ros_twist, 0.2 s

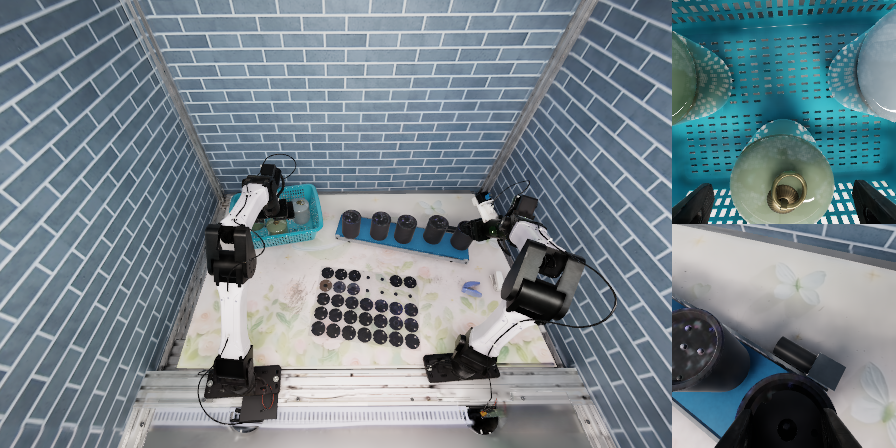R 408 -445 140, 69 19 -70, 26 -97 -2, 43. L 510 240 111, 30 3 -95, 8 -100 -1, 90. Camera -154 53 883, 63 -3 -78, -6 -100 -1

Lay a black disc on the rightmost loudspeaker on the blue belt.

right_twist: {linear: {x: -0.002, y: -0.004, z: -0.003}, angular: {x: 0.00, y: 0.00, z: 0.00}}
right_gripper: {position: 0.037}
left_twist: {linear: {x: -0.001, y: 0.000, z: -0.002}, angular: {x: 0.00, y: 0.00, z: 0.00}}
left_gripper: {position: 0.090}
